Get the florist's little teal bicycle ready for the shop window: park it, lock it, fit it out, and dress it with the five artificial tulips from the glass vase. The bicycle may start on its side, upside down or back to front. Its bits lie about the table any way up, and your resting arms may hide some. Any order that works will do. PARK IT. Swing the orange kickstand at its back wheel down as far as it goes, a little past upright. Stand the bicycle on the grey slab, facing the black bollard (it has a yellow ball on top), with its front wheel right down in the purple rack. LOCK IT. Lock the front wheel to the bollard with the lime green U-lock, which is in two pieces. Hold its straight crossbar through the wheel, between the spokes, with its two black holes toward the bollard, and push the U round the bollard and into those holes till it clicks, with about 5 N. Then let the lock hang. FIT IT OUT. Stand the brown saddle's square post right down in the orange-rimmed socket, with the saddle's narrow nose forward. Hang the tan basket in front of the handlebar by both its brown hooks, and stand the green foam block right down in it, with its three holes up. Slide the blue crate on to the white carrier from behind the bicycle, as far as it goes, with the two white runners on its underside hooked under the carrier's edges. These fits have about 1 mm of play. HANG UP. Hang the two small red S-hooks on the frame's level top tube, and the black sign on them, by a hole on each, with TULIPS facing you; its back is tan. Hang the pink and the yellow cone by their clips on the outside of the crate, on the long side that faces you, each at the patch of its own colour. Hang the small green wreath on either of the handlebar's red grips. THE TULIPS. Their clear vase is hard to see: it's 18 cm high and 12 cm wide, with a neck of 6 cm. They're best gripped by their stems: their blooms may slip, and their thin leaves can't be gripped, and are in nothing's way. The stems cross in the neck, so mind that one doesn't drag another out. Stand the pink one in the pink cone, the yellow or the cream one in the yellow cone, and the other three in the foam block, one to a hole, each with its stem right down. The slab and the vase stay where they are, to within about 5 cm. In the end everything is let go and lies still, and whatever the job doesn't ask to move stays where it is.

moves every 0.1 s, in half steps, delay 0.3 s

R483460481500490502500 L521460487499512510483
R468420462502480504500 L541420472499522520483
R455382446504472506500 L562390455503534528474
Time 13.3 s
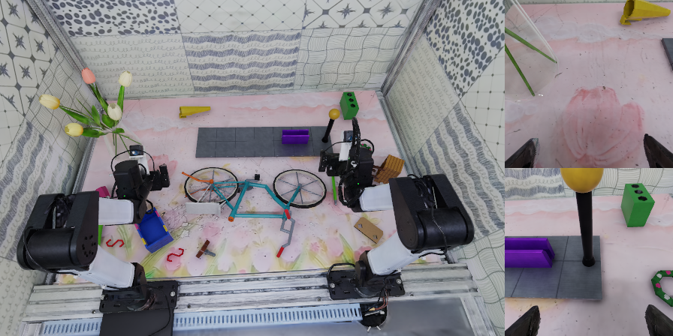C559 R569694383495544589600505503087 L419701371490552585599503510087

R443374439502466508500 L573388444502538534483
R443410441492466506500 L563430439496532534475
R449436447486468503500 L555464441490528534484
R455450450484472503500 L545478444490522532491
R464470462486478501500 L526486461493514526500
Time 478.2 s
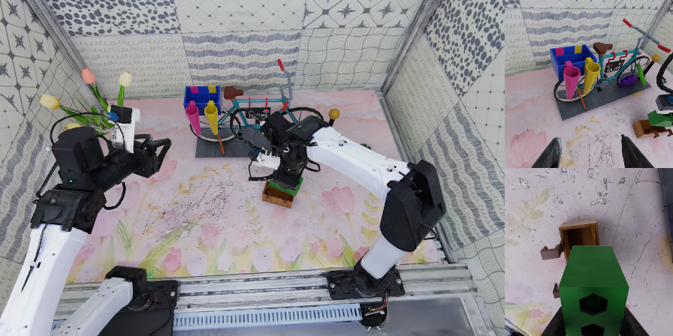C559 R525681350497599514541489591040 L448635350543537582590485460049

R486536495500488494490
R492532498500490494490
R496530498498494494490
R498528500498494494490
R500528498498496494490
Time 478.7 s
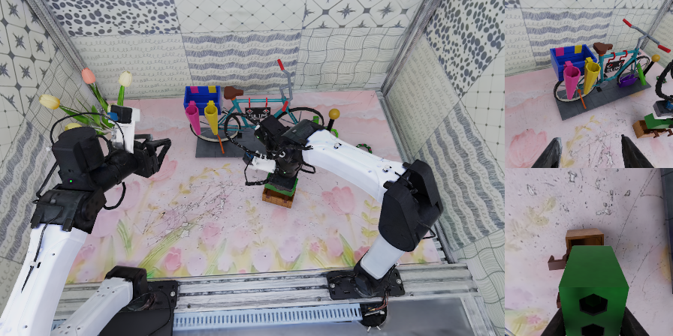C559 R522682349496599516536487592040 L448635350543537582590485460049

R500528498498496494490
R500524498498496496490
R500514498
R498504500
hold
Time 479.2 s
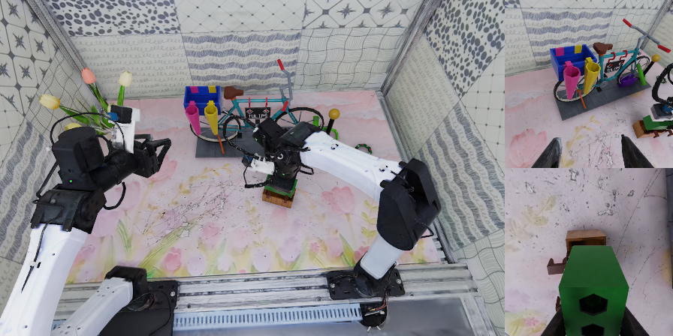C559 R521684349498599515534486593040 L448635350543537582590485460049

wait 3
R502500498
R502502498
R502504498500500502490
R500504498
R500502500502500504490
R498498502
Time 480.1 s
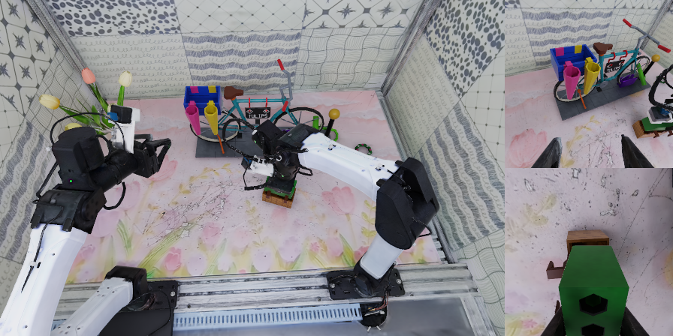C559 R521686349498599515533486593040 L448635350543537582590485460049

R498500502
R500502502
R500502500
R502502498
R502498496
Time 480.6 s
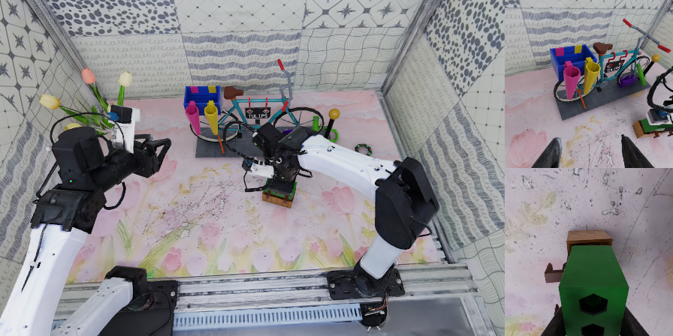C559 R522688349498599515533486594040 L448635350543537582590485460049

R502496496500500504490
R502500498494500502490
R502502500488500499490
R502506502484500499490
R498508504480500499490
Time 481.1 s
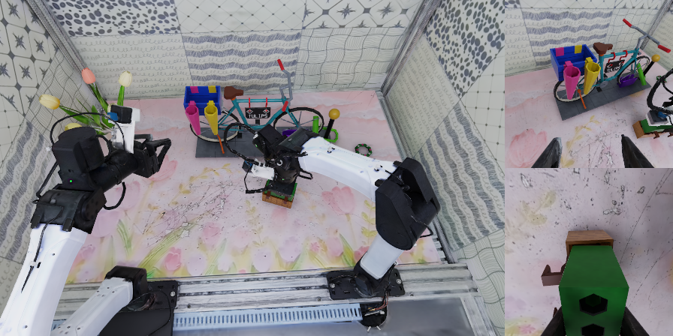C559 R522689349498599515533486594040 L448635350543537582590485460049

R500510504476500499490
R498512504476500499490
R500506500482500501490
R500496498490500503490
R500488496494500504490
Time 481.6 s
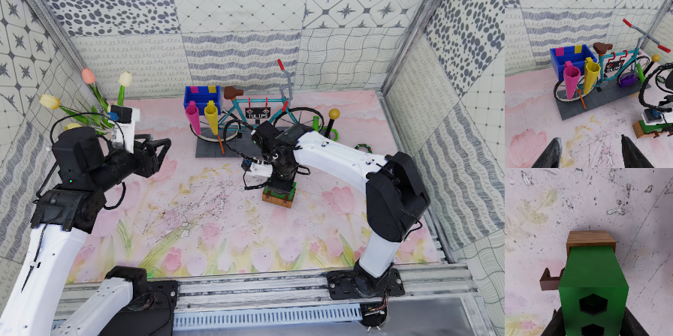C559 R521691350500600508531492595040 L448635350543537582590485460049

R500488498496502504490
R500488500
R500488500
R500488500
R500492500
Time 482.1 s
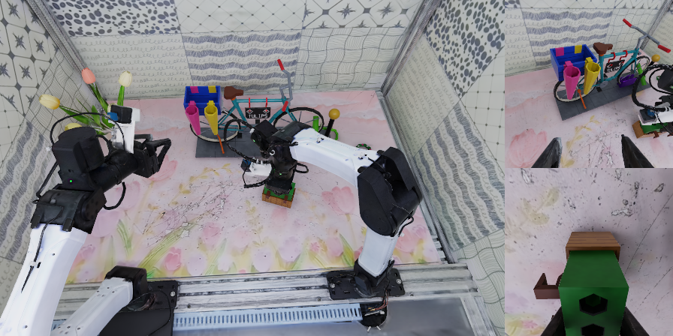C559 R521692350500600504531497595040 L448635350543537582590485460049

R500496500
hold
hold
R500506500
R500514502
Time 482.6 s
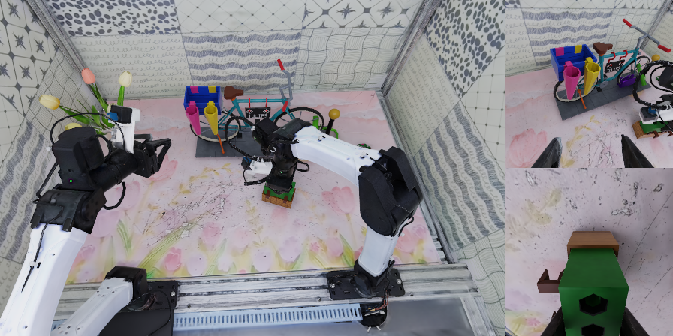C559 R521691350499600502532499595040 L448635350543537582590485460049

R500520502
R500528502
R502536500
R502540500
R502534500
R502534502
R502536500
R502538500
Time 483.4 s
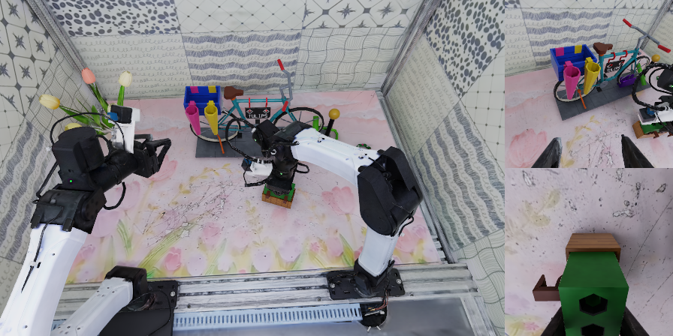C559 R521693350498600502532499595040 L448635350543537582590485460049

R502540498
R502538500
R504536498
R504532498
R504526498
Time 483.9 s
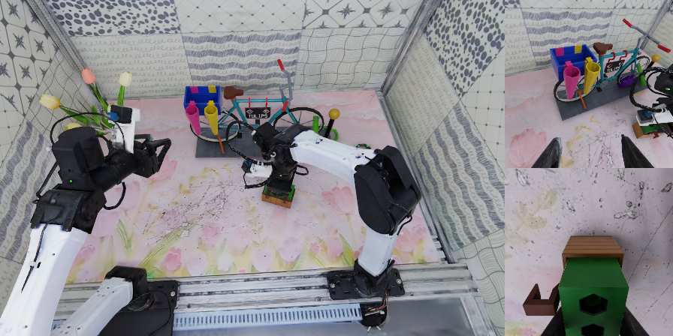C559 R521696350498600502532498595040 L448635350543537582590485460049

R504524498
R504522498
R504522498
R504522498
R504520498
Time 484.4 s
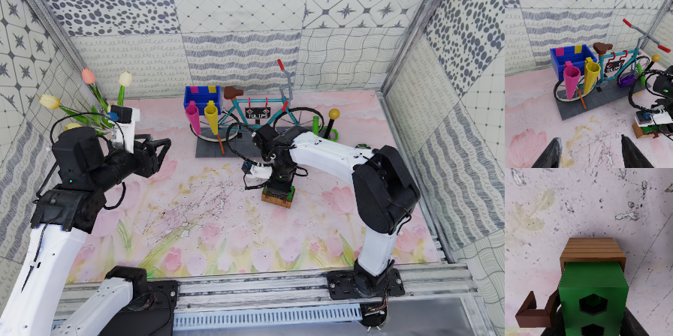C559 R521698350498600502532498595040 L448635350543537582590485460049

R502512498
R504510498
R504510498
R504510498
R504510498
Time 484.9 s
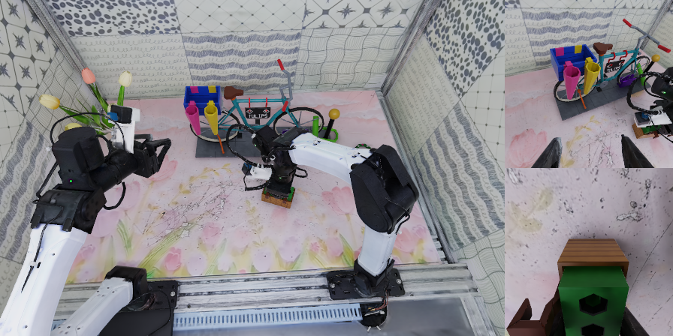C559 R521699350498600502532499595040 L448635350543537582590485460049

R504510498
R504510498
R504510498
R504510498
R504510498
R504510498
R504510498498498498519
R504510498498500498519
R504508498498500498518
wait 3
R502490498
R502480498
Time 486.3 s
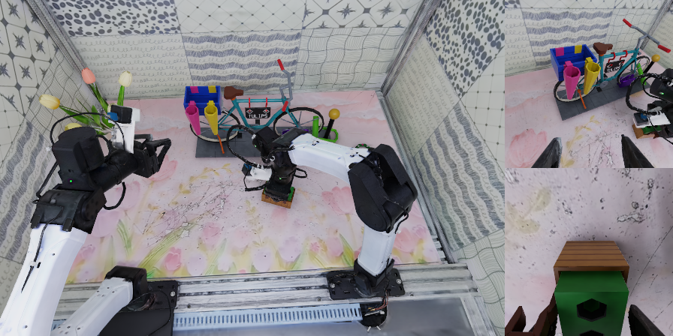C559 R521700351498600502532499595058 L448635350543537582590485460049

R502470498
R502460498
R500436500
R500416502
R500428502
R502446498
R504462494
R502468498
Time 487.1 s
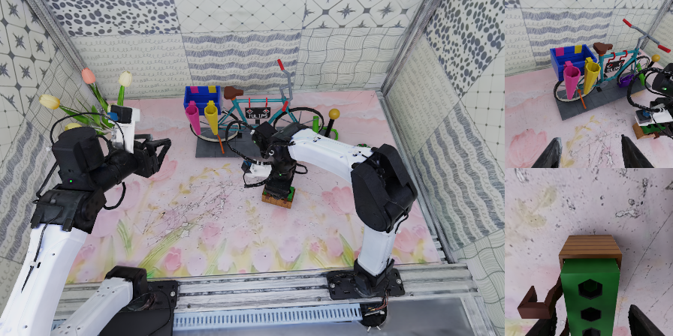C559 R521695351500600500532500595058 L448635350543537582590485460049

R500468502506500502500
R498468504506500504500
R496470506506500504500
R496478506506500504500
R498492502
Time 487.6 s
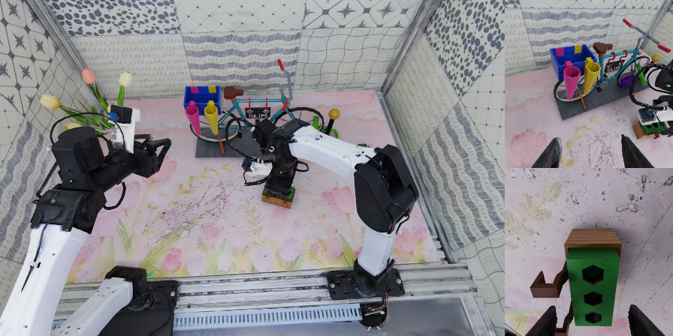C559 R522692350501600499532501595058 L448635350543537582590485460049

hold
R500506498
R502506498
R502506500
R502504500
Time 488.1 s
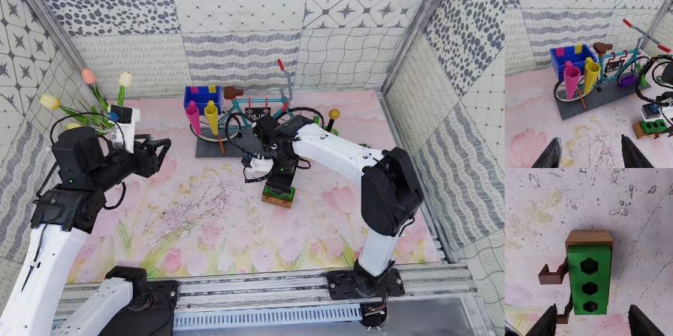C559 R521689350498600502532499595058 L448635350543537582590485460049

R500504498
R500504498
R500504498
R502504500
R500504500
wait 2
R493476480505506512506
R486452457511512525506
R490444451516514537508
R484442457522512547506
R491468474521510551509
R497490486519506551506
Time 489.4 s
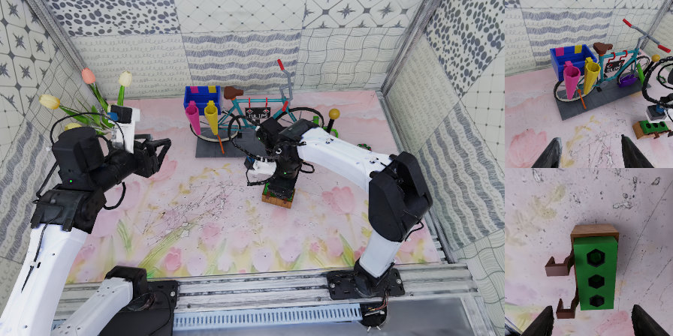C559 R523687347495600504535498594065 L448635350543537582590485460049

R502504498519504553500
R503506510523502555500
R501506518525496557500
R499506522529490558500
R499506526529486558500
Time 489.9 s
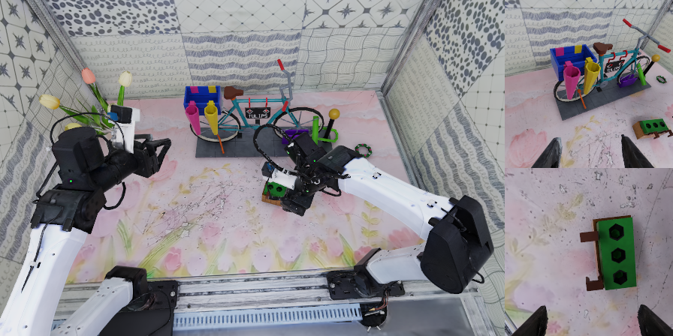C559 R528685338470594516542497591074 L448635350543537582590485460049

R499506526531484560500
R497504526533482560500
R497502526535480560500
R495500528535476560500
R496498530537476558500
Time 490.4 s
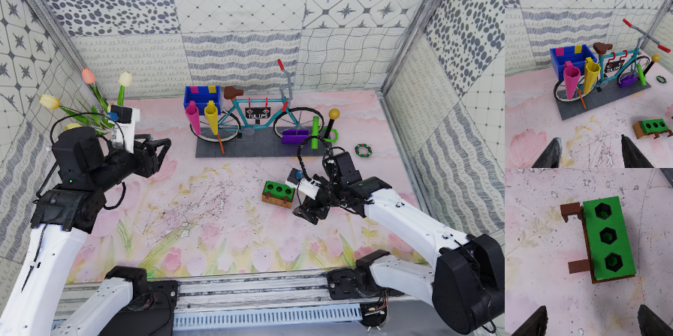C559 R536694338446580526546502589074 L448635350543537582590485460049

R489488523532478546500
R487482521534478542500
R489478523534480540500
R495490518528482537500
R497488512525484529500
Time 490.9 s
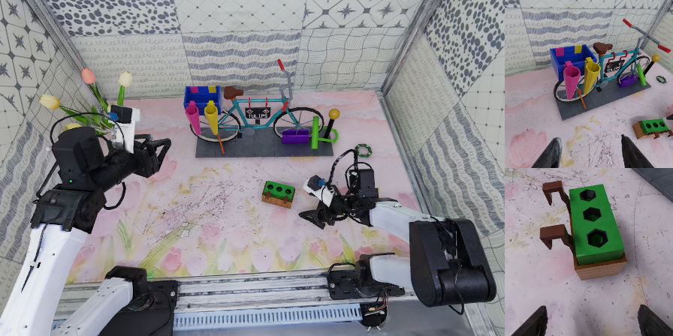C559 R541702341425559531542507590074 L448635350543537582590485460049

R493482512525484527500
R495482512525486525500
R498492508519488525500
R498494504517488523500
R500494506517488523500
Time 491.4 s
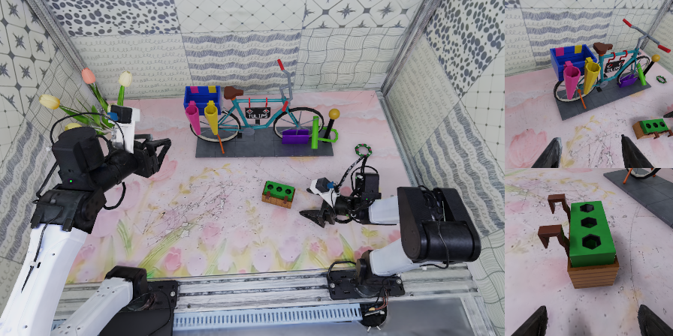C559 R541704343415543531537505593074 L448635350543537582590485460049

R500492504517490521500
R498488504515492517500
R496484504513492513500
R496482502511492511500
R496488498506494508500
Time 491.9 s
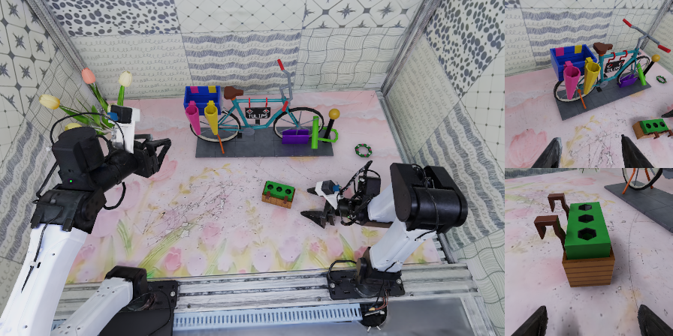C559 R542706344411533531534505594074 L448635350543537582590485460049

R496492498504494508500
R496492498504496506500
R498494498502496506500
R498494500
hold
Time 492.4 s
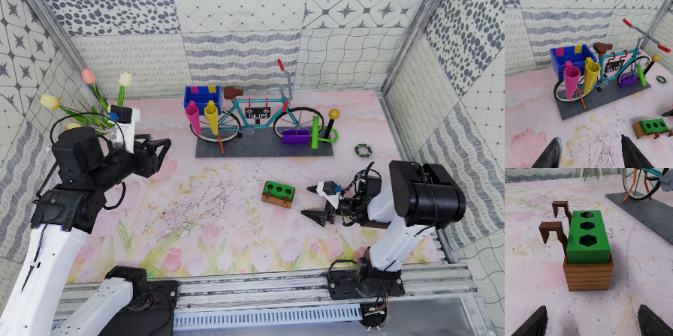C559 R542705344409529530532501595074 L448635350543537582590485460049

hold
hold
hold
R484504505
R466510508500498500500
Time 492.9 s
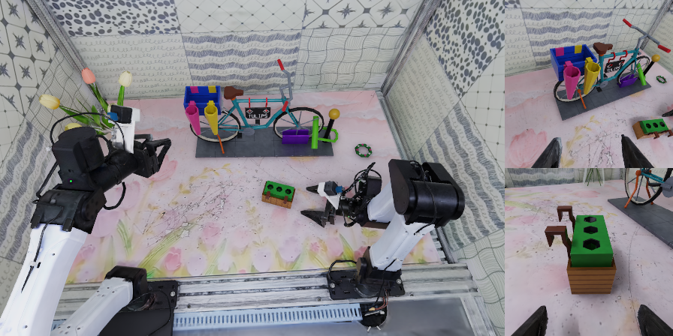C559 R541704344408526529531501595074 L448635350543537582590485460049

R457512510
R457510514
R477502519504508498500
R483500521504510498500
R483500519502510498500
R483502513502506498500
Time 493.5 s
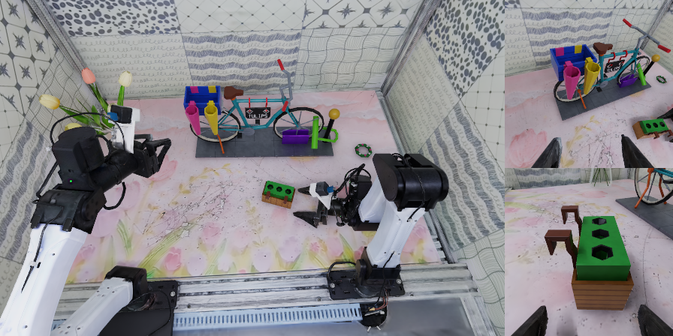C559 R535706344406525525527503596074 L448635350543537582590485460049

R483502513502506498500
R487504515502508496500
R483504515502508496500
R485504515502506496500
R489504515502506498500
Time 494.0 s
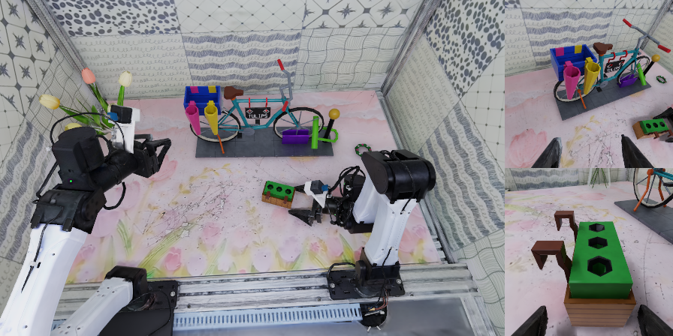C559 R532707346407524526528503596074 L448635350543537582590485460049

R491504518502508498500
R493502514502506498500
R495500510502506496500
R497498510504506496500
R497500510502506496500
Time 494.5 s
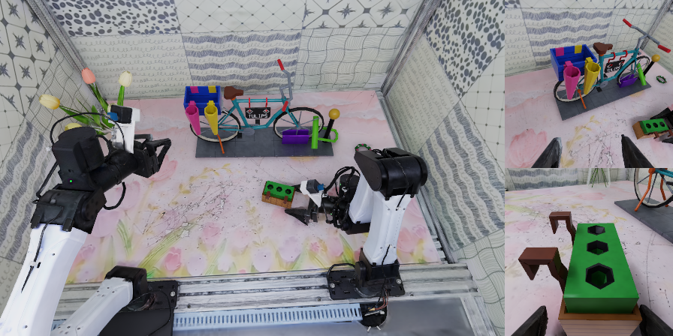C559 R529707347407524526528503596074 L448635350543537582590485460049

R498498508502506498500
R500498508502506498500
R500498508
R500500504
hold
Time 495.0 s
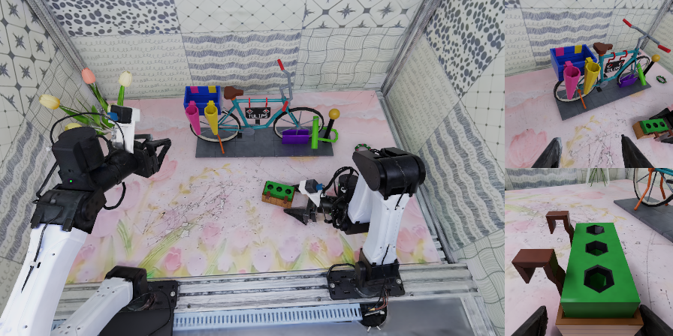C559 R529708347407525527529503596074 L448635350543537582590485460049

hold
hold
hold
hold
hold
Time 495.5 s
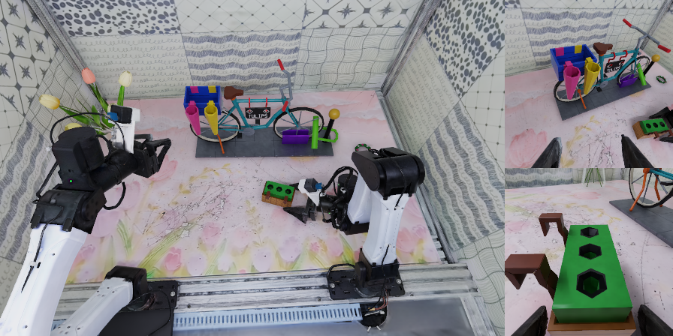C559 R529707348408525530531502595074 L448635350543537582590485460049

hold
R500500498500498500460
R500500498500498500460
R500500498500498500460
R500500500500498500460
R500500498500498500460
R500500500500500500460
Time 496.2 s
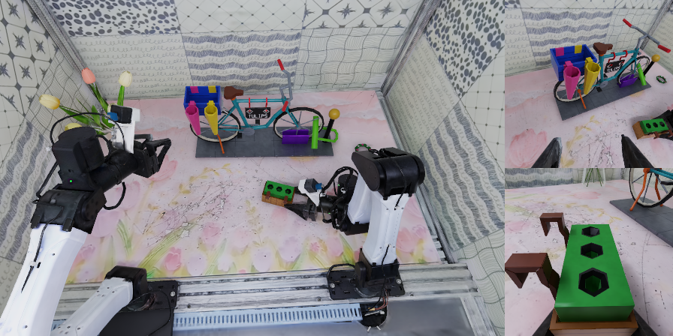C559 R529707348408525529531502595050 L448635350543537582590485460049

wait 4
R500482500
R500466498
R500450498
R500442500
R500466498
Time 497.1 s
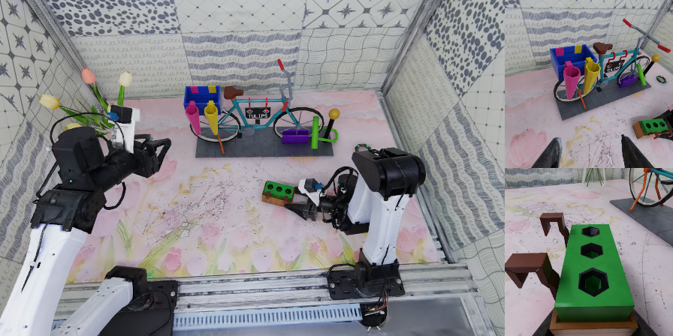C559 R529707348408526529531503595050 L448635350543537582590485460049

R502490496
R502506496494500500490
R500504498
hold
hold
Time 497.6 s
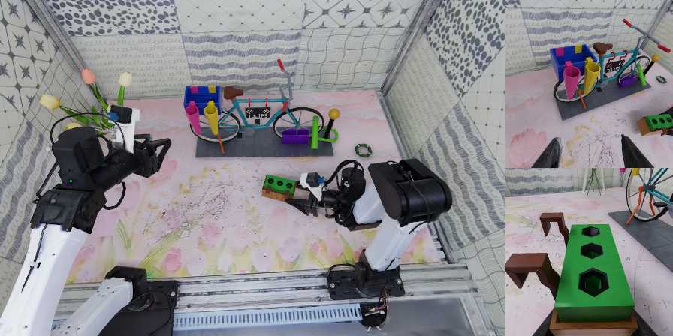C559 R529698348408525529531502595050 L448635350543537582590485460049

hold
R503478524502514498490
R504460544504530496490
R513432559506542496490
R521418563506550496490
R537414560500556496490
